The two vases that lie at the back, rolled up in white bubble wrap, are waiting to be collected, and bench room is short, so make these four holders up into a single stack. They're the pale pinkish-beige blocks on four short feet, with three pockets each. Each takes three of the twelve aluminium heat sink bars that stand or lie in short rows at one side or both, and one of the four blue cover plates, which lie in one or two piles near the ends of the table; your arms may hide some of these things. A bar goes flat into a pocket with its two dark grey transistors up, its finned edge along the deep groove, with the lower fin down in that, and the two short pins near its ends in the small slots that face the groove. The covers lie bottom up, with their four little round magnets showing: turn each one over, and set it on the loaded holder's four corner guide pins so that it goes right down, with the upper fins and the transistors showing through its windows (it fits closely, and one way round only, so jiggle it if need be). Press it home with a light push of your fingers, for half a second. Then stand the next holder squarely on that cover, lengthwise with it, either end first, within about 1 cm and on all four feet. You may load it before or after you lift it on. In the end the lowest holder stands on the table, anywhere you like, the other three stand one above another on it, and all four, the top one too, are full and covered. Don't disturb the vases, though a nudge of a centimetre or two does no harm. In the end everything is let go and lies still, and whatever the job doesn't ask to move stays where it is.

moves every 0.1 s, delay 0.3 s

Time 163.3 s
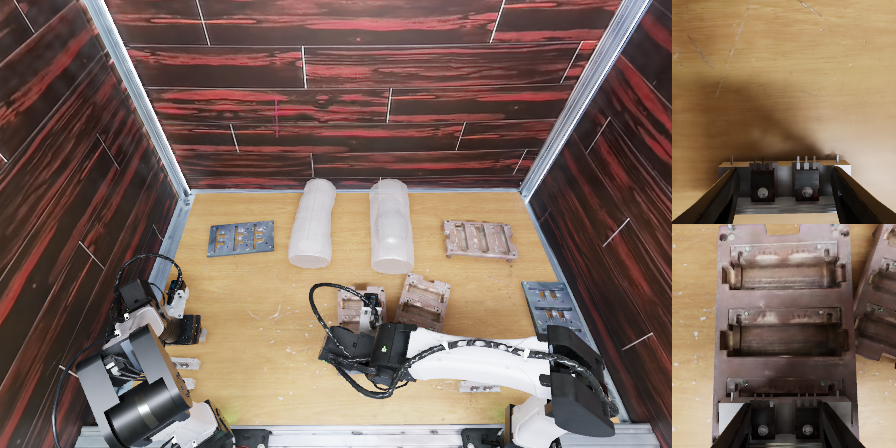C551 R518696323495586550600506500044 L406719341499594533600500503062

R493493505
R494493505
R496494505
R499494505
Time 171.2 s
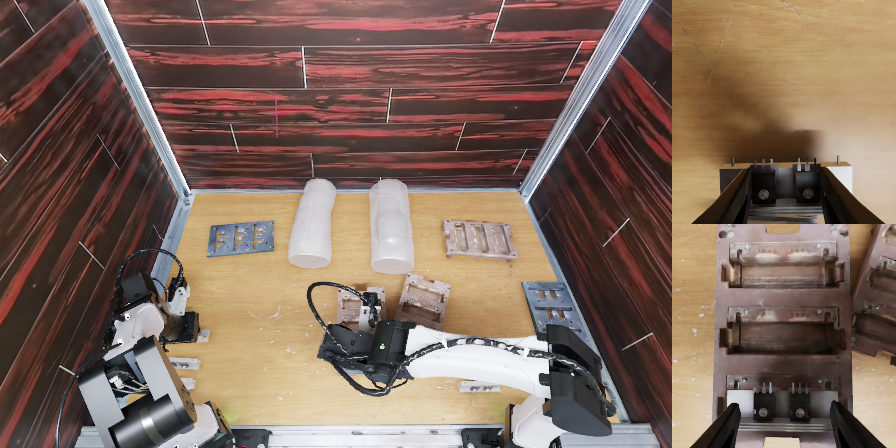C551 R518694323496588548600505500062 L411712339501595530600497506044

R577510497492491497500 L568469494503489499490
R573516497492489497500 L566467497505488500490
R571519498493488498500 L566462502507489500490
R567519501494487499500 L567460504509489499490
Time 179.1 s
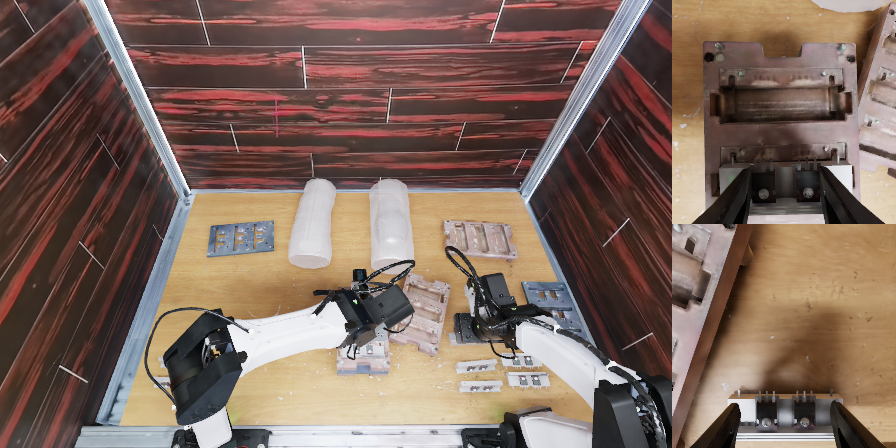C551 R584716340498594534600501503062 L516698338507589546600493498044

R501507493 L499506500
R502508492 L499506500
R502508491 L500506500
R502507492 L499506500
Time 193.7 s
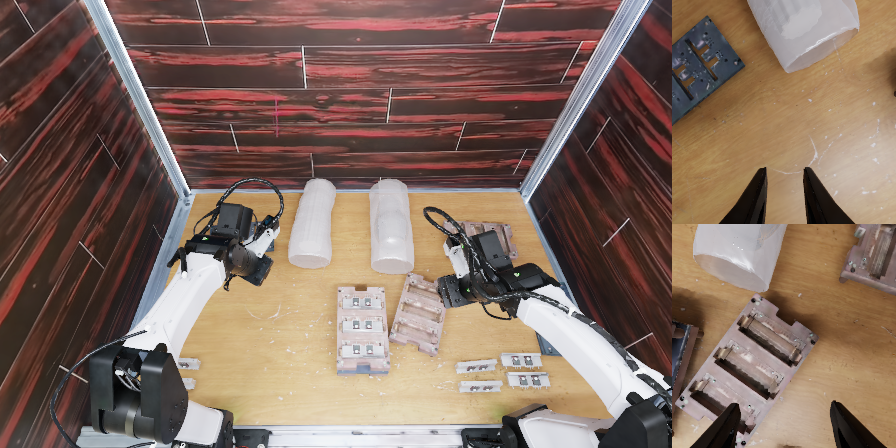C551 R569686353487588547597500526062 L455685369514590541585510448023

L465533547492545514500
L466534543490543513500
L467534541489540512500
L471533538492533510500
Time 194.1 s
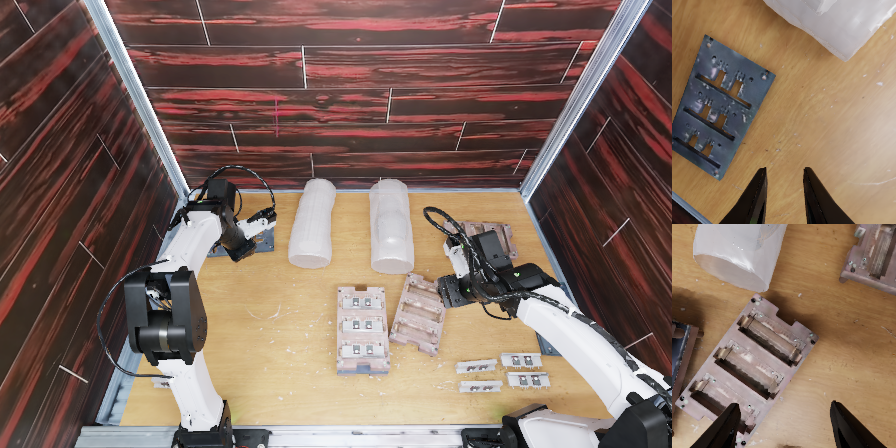C551 R569686353487588547597500526062 L442695390513594530556519419023

L475532534493527509500
L483530521494517506500
L490528512495510504500
L496526496493505501500
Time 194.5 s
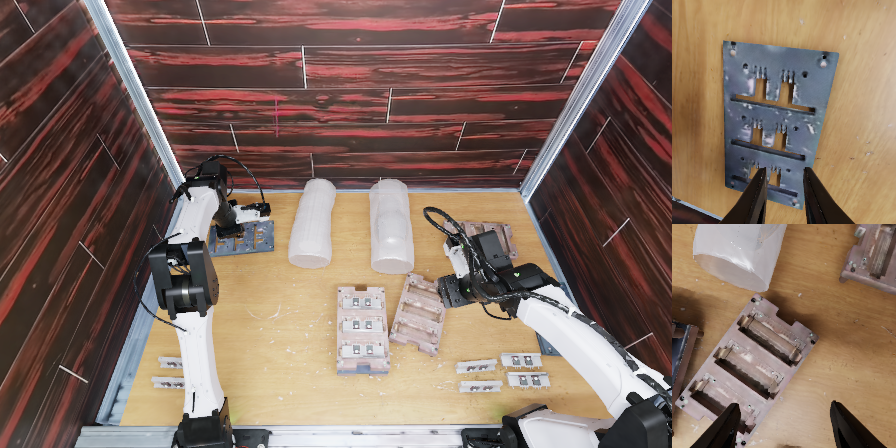C551 R569686353487588547597500526062 L432704411510596525522522405023

L498522493493503500500
L499517493495502500500
L499514493495501500500
L499512492495501500500
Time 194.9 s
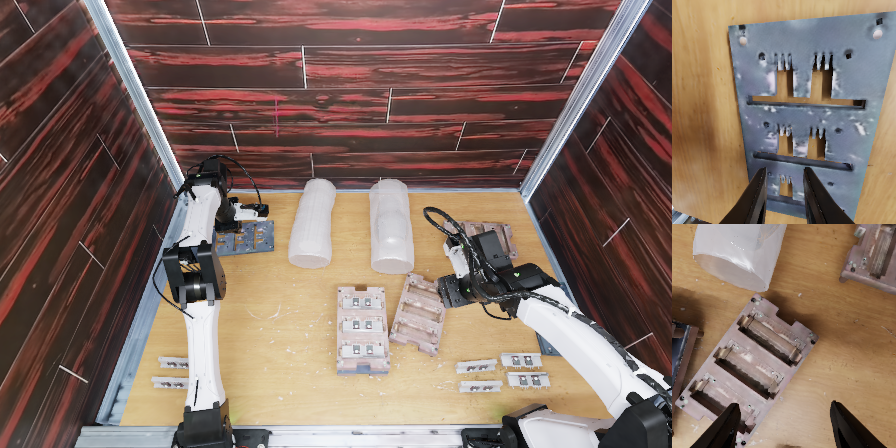C551 R569686353488588547597500526062 L429711418508597524511523403023

L499511493496500500500
L499511493496500500500
L499512493495500500500
L499509494496500500500
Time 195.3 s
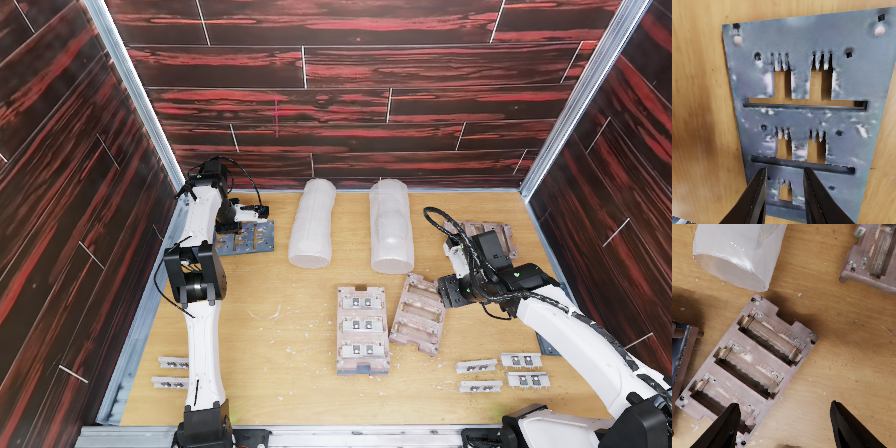C551 R569686353488588547597500526062 L429712418508597523510522403023

L499507495
L499505496
L499503497
L499503497
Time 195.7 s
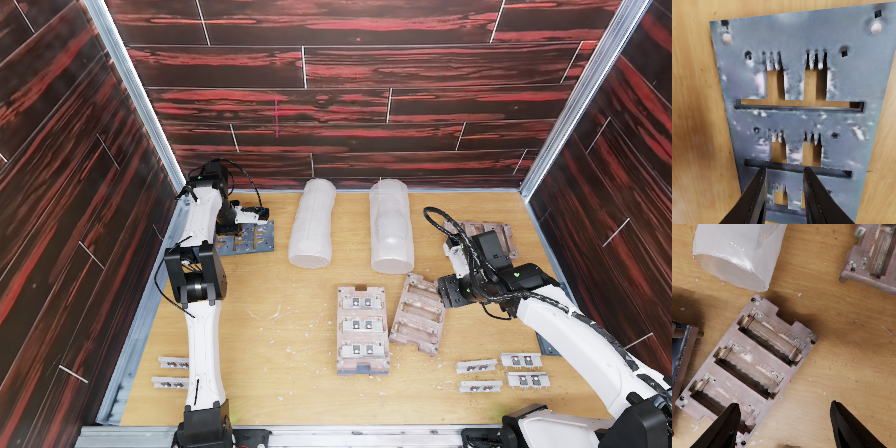C551 R569686353488588547597500526062 L429713417508597521510520403023

L499503498
L500503499
L500502499
hold
hold
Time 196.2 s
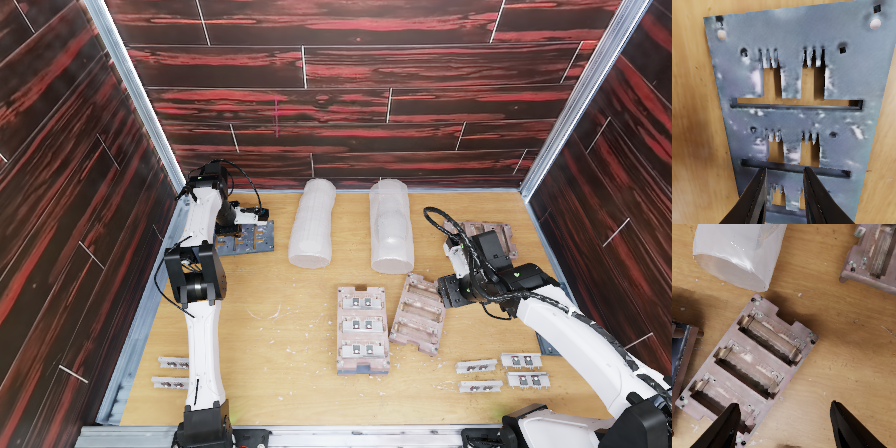C551 R569686353488588547597500526062 L428714417508598520510520402023

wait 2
L500503500
L499506500
L498507500
L498500504
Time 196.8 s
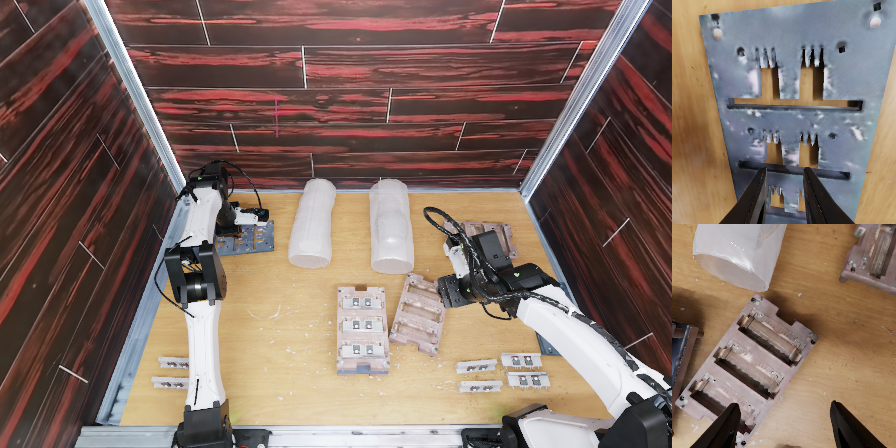C551 R569686353488588547597500526062 L428715417508598520510519402023

L498497506504500500500
L499498506504500500500
L499498506504500500500
L499495505504500500500
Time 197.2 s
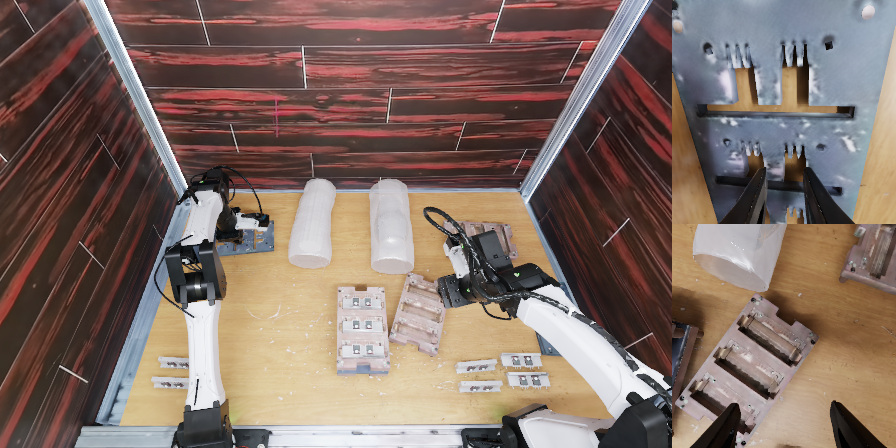C551 R569686353488588547597500526062 L428719415509598516510515402023

L500495504503500500500
L500495504503500500500
L500495504503500500500
L500495504503500500500
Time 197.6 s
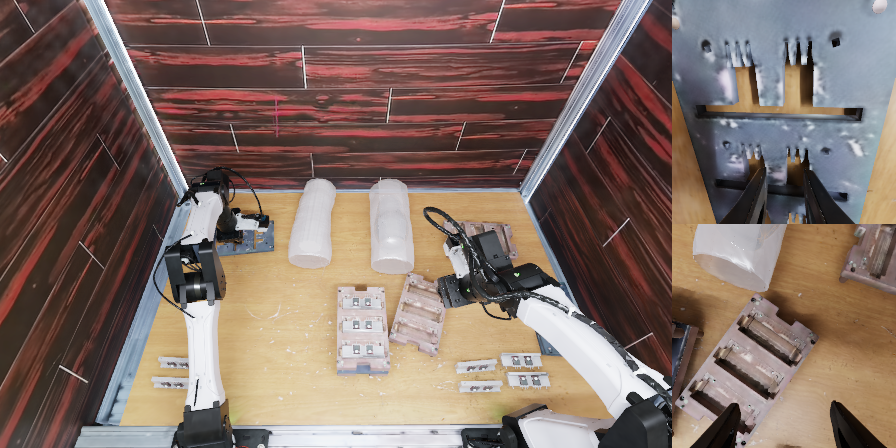C551 R569686353488588547597500526062 L428720415509598517510516402023

L500495504
L500495504
L499495504
L500493502
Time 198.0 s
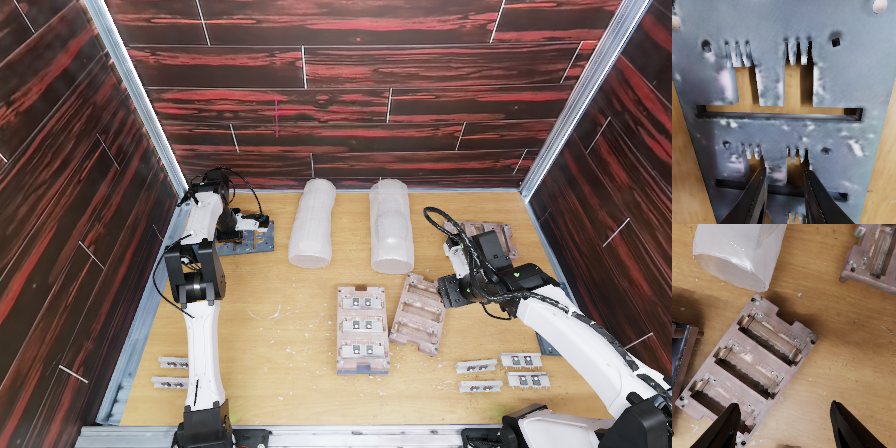C551 R569686353488588547597500526062 L428720415509598517510516402023

L501490500
L499490503
L498490507
L498489508
L498491507
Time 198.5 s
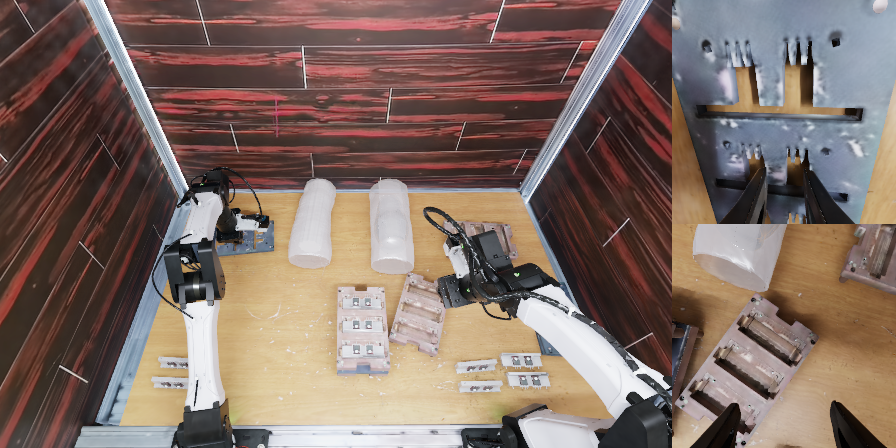C551 R569686353488588547597500526062 L428720415509598518510517402023

L500495502
L500496501
L500496502
L500495503
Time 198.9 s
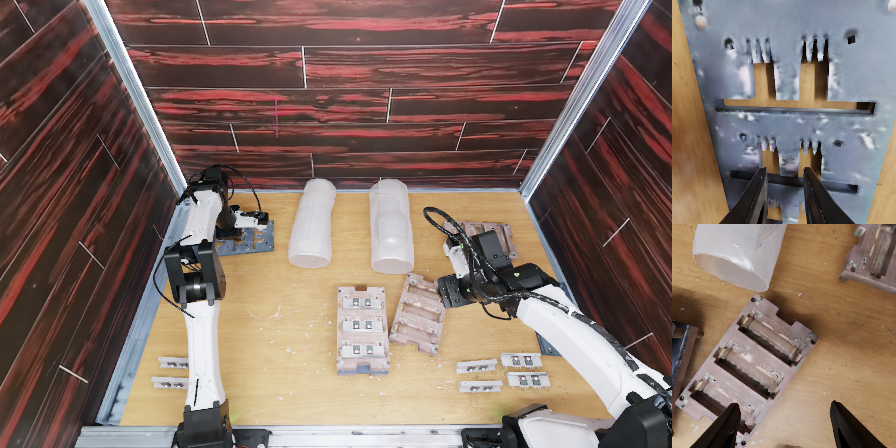C551 R569686353488588547597500526062 L427718417508598520510519402023

L500495503
L500496503
L500498502
hold
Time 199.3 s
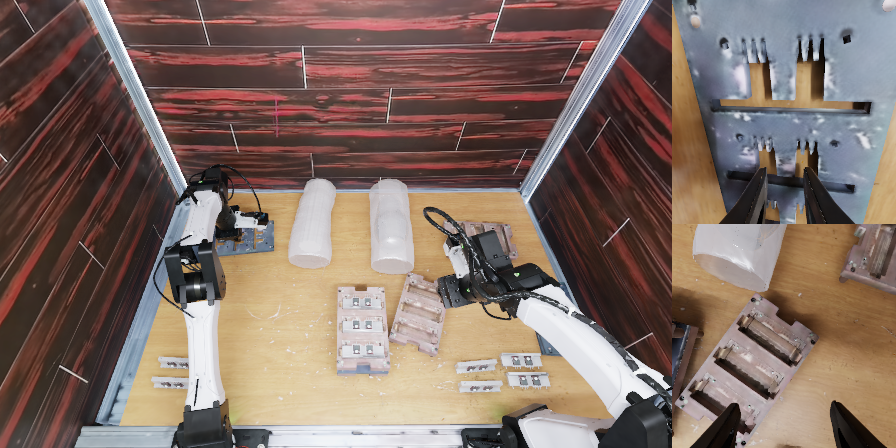C551 R569686353488588547597500526062 L427718417508598519510518402023

hold
hold
L501502499
hold
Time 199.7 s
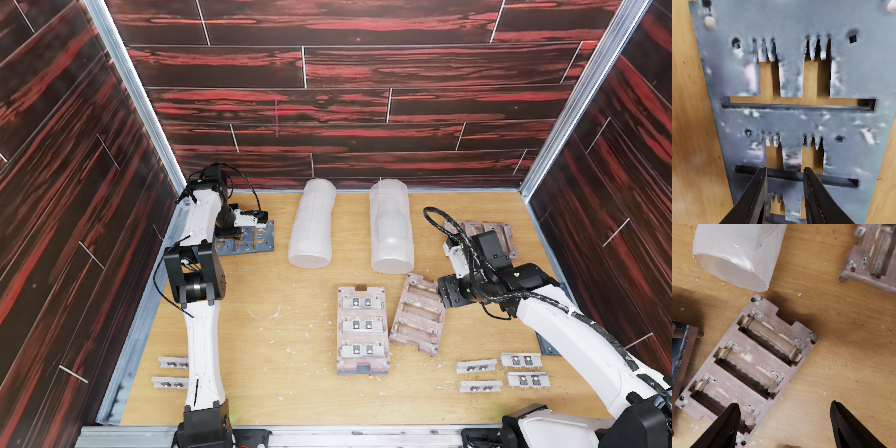C551 R569686353488588547597500526062 L427717417508598521510520403023

hold
hold
L501501498
L501501498
L501501498
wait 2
L501498501
L500497501
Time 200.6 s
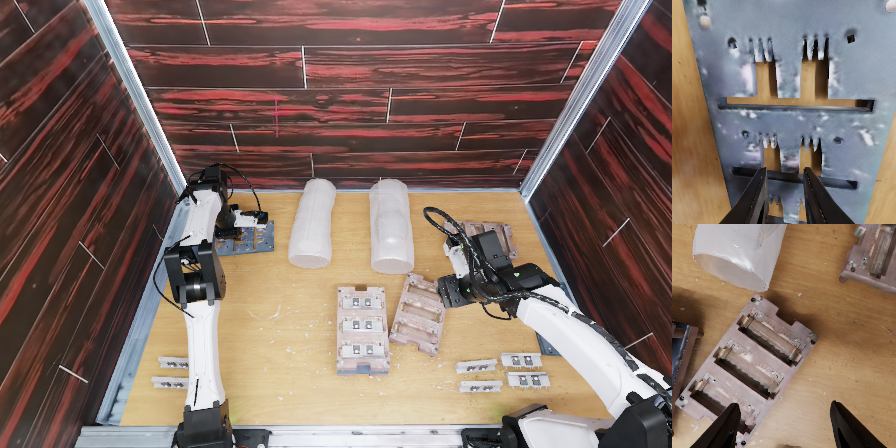C551 R569686353488588547597500526062 L427718417508598520510519402023

L500497501
L500497501
L500497501
L500500501
L501503501
L501506500
L501505501
L501501504
L501501504
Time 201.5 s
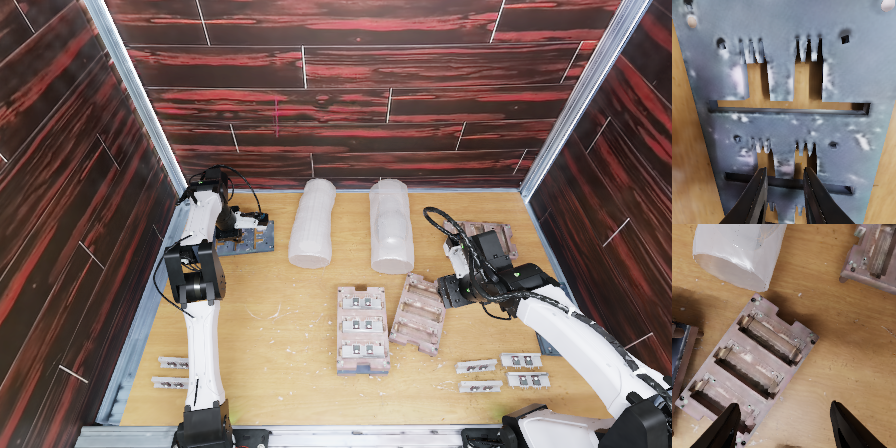C551 R569686353488588547597500526062 L427719416509598518510517402023

L501501504
L501501504
L501501504
L501501504
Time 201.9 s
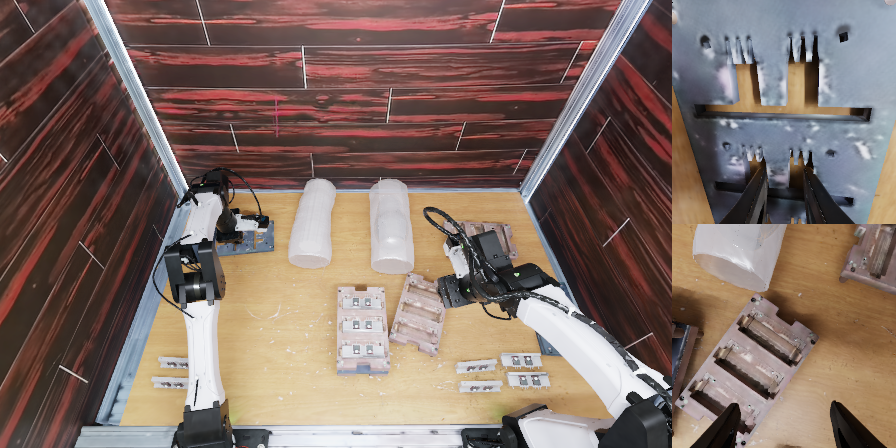C551 R569686353488588547597500526062 L427721416509598518510517402023

L501501504
L501501504
L501501504
L501501504
L501501504502500500477
L501501504502500500477
L501501501501500500488
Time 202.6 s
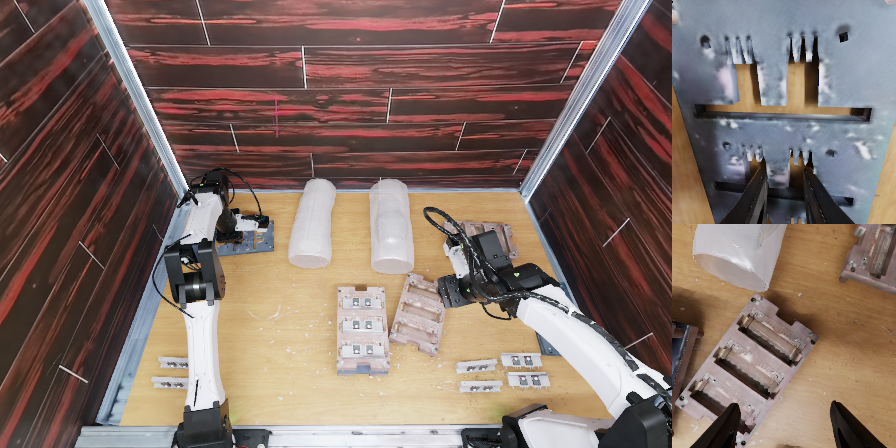C551 R569686353488588547597500526062 L427721416509598518510517402023

L501501499500500500488
L501501499500500500488
hold
hold
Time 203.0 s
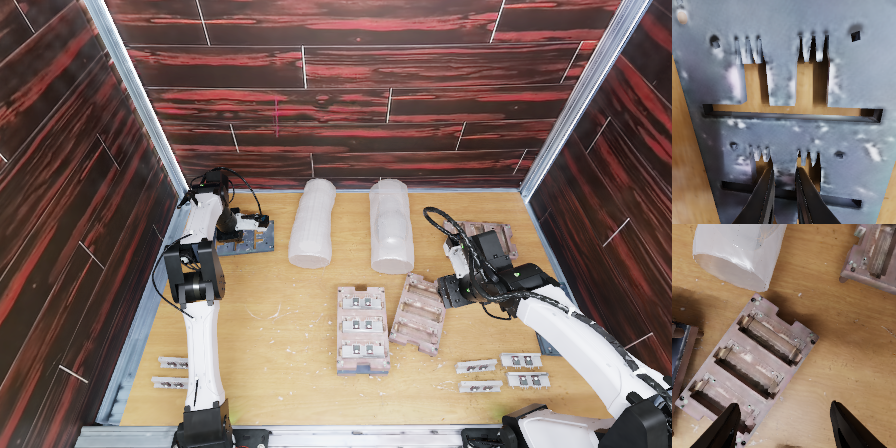C551 R569686353488588547597500526062 L427721417509598520510519402013

hold
hold
hold
hold
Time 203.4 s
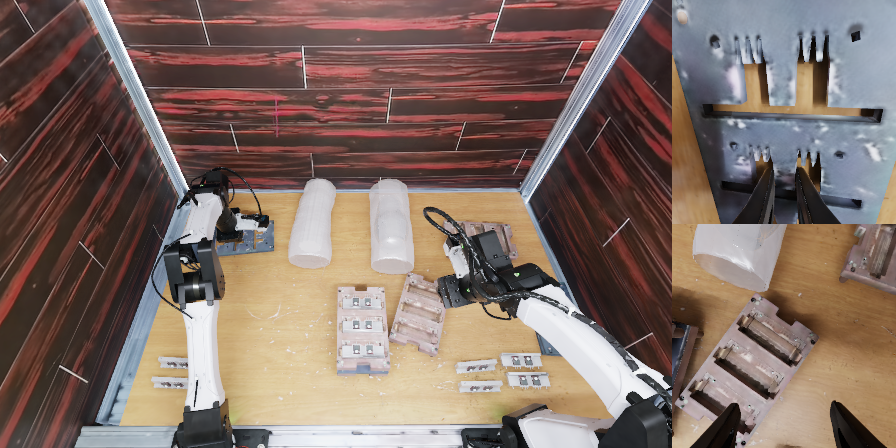C551 R569686353488588547597500526062 L427721417509598520510519402013

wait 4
R500496497499500500500 L502491492498500500490
R501493495498500500500 L503481485496500500490
R498487494497499501500 L504467482496500500490
R495480496497499503500 L504453480497499499490
R490473497497497509461 L506432474500497499490
R487473495496497513460 L508414473503495498490
R484474492495496517478 L513396468507493497490
R482473491494495519500 L516389463508491496490
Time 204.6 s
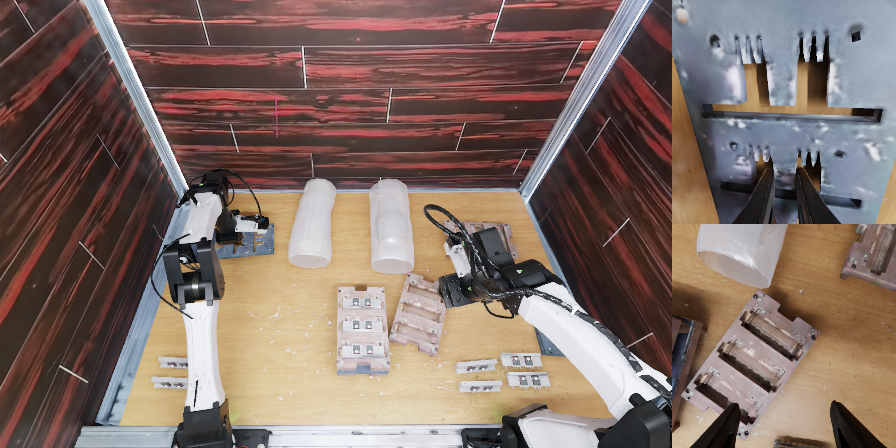C551 R568683352486589544596502527054 L428719412509599514511513401013

R481473491494495521500 L519391463509488493490
R480472492493495522500 L521395467511485491490
R479473491493495522500 L532404489517480484490
R478473491493495523500 L542408508524475478490
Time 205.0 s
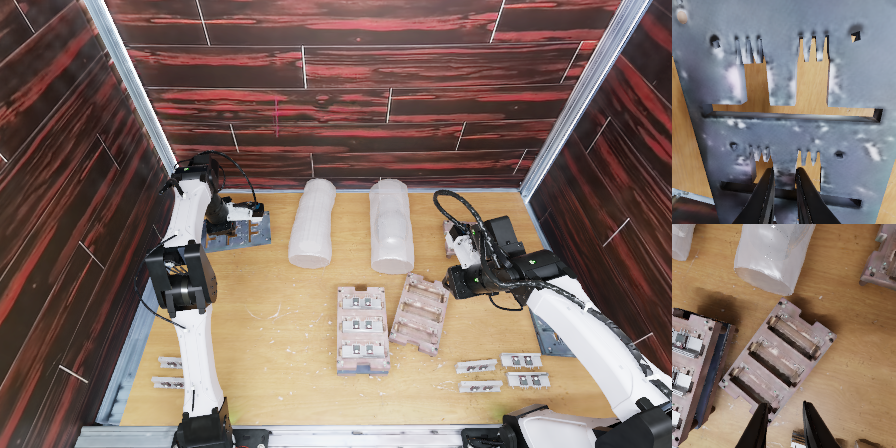C551 R565676351472587541594517529023 L430694403510598519517517403013

R478472491493495523500 L557424510525472468490
R479471491493495524500 L566436507525471461490
R479470492493495524500 L571447491520473456490
R479470491493495524500 L571445487519474453490
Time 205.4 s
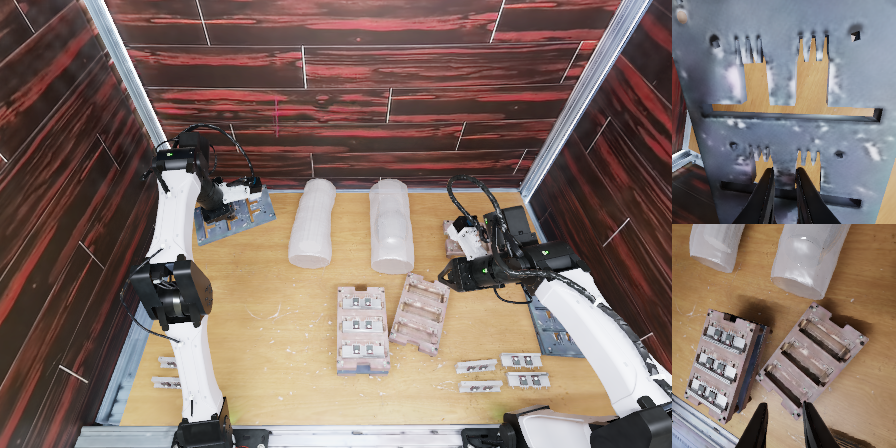C551 R560669350454582535588536530023 L437670399517593533538525411013

R479469491494494524500 L568443481518477451490
R480468491494494524500 L566441475516480449490
R480467492494495524500 L565439471512484448490
R480466493494495524500 L566437468509487447490
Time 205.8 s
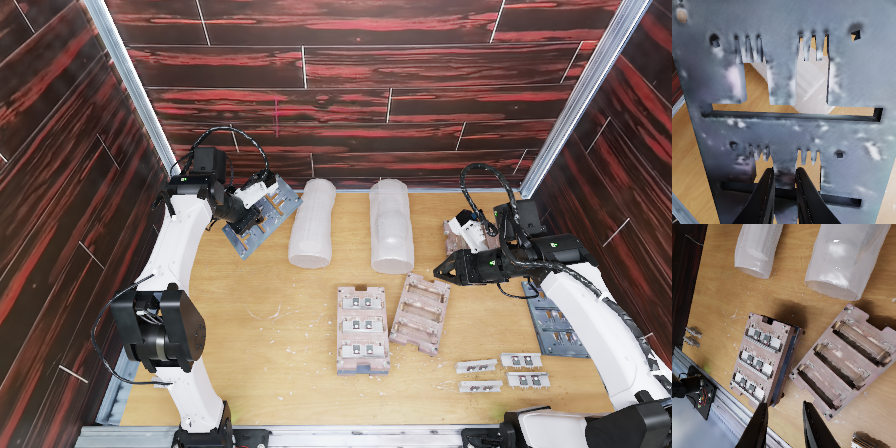C551 R556663349437573529578555530023 L457666390537581546567511427013

R480466494494495524500 L565435468505492446490
R481465496495495525500 L564435467502496445490
R480464499497496525500 L561434466500499445490
R480464500498496524500 L560433463499502445490
